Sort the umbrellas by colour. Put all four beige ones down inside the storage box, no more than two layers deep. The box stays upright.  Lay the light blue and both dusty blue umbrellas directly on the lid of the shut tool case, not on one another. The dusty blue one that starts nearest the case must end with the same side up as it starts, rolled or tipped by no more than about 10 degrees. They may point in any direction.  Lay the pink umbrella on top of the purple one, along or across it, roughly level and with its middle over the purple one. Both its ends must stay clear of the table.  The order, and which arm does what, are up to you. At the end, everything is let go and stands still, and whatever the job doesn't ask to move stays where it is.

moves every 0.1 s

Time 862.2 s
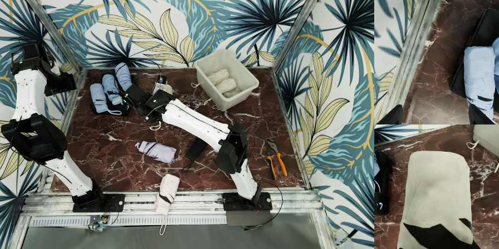C562 R480670363502573568598512484048 L370672380482591538593504536071

R576475547509524506490
R573475547510523506490
R572474548511523507490
R572473548511523506490
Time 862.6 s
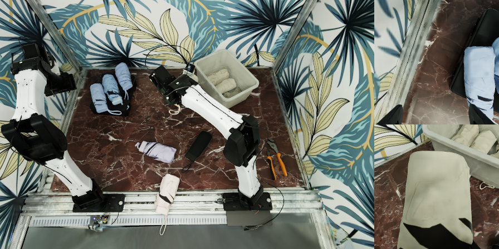C562 R504670379518573566591514461048 L370672380482591538593504536071

R572473547512522506490
R571473547512521505490
R568474549512519505490
R566476551511518504490
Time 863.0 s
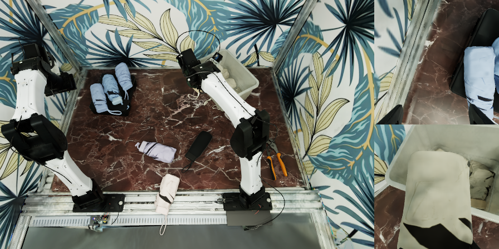C562 R528667394531570564578519441048 L370672380482591538593504536071

R563486550509518504490
R562496548507519503490
R553506537505518503490
R544511527505519503490
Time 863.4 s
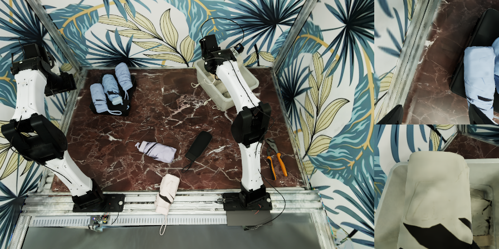C562 R549670409543568559563524427048 L370672380482591538593504536071

R531517515502514503490
R521519510500510503490
R511532504493504504490
R505543503487500506490
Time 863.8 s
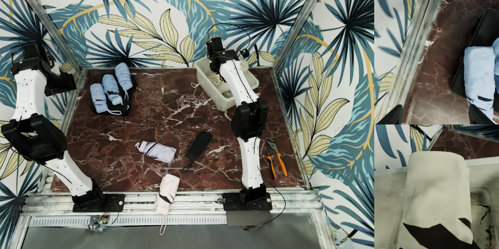C562 R555680412546573551556521420048 L370672380482591538593504536071

R501554501485498506490
R502559499485498506490
R501554496489498505490
R500548497492498504490
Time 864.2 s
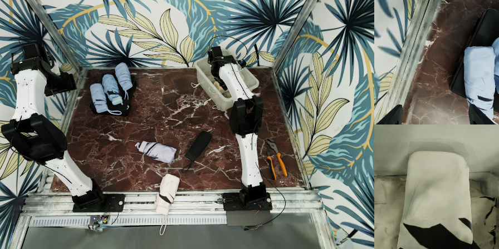C562 R556700411541583538555511417048 L370672380482591538593504536071

R498535500495498502490
R498524505
R499511506
R501503504
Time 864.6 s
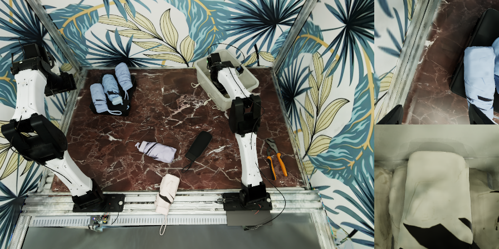C562 R556708411539585535556508417048 L370672380482591538593504536071

R501499503
R501499502
R502499501500499500524
R502498501500499500524
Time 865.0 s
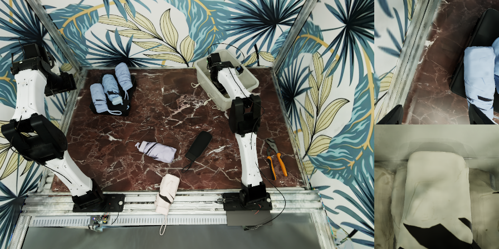C562 R555708411539585536556509418060 L370672380482591538593504536071

R502498501500499500521
hold
hold
R499499498
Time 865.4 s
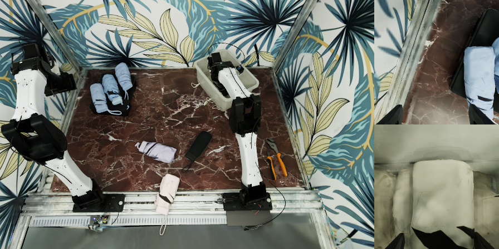C562 R556708412539585536556509418071 L370672380482591538593504536071

R499499498
R499499498
hold
hold
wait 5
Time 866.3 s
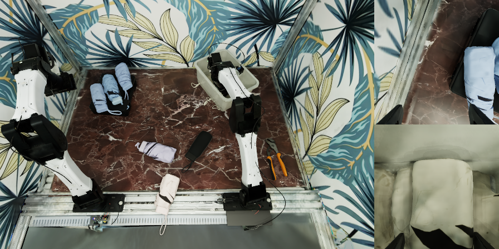C562 R556708411539585536556509418071 L370672380482591538593504536071

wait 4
R500481501505501499500
R500465501509502497500
R501438501516503495500
R502416503522504493500
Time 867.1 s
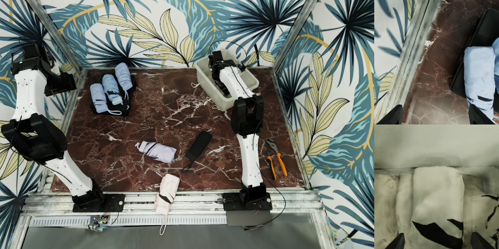C562 R557700410540583539556512418071 L370672380482591538593504536071

R498411500526505492500
R495417497526505492500
R492445490517495492500
R490467488508485493500
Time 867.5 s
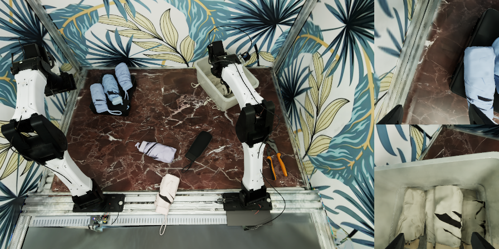C562 R555677406544571555558524423071 L370672380482591538593504536071

R486484482501474492500
R479487481499466493500
R470488478499461494500
R464486479499458495500
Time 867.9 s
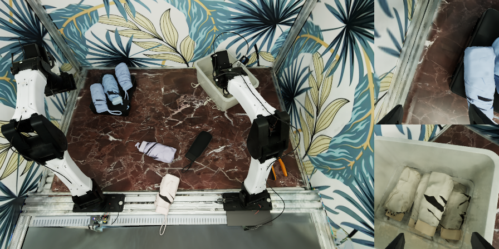C562 R552676395531573561580515442071 L370672380482591538593504536071

R462487479499457495500
R463490478498456495500
R463494475497456495506
R463495473496455495506
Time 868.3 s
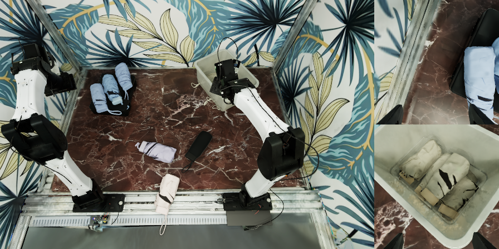C562 R545674384509576564597508477075 L370672380482591538593504536071

R462495472496455495500
R462496470496455495500
R462498466494455494500
R463501462493455494500
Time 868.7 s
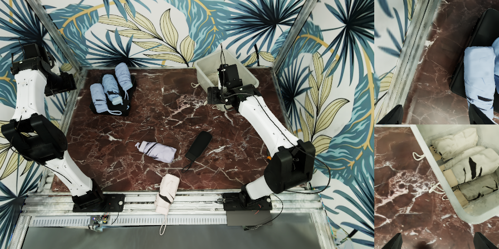C562 R537672375486580559598503518076 L370672380482591538593504536071

R464502460492455494500
R466503458492455494500
R467503457492455494500
R466501456492455494500
